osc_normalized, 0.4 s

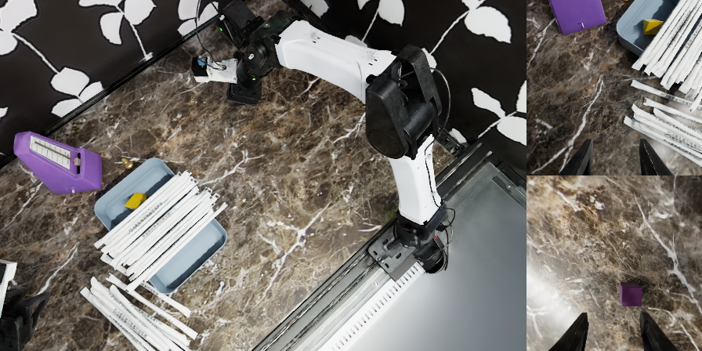R 494 -209 85, 29 26 -92, 73 -68 4, 52. L 384 345 141, 34 -45 -82, -78 -62 1, 43. Camera 138 13 781, 22 -20 -96, -65 -76 0

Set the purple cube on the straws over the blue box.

[0.044, -0.063, -0.012, 0.019, 0.014, -0.029, -0.13, 0.000, 0.000, 0.000, 0.000, 0.000, 0.000, 0.06]
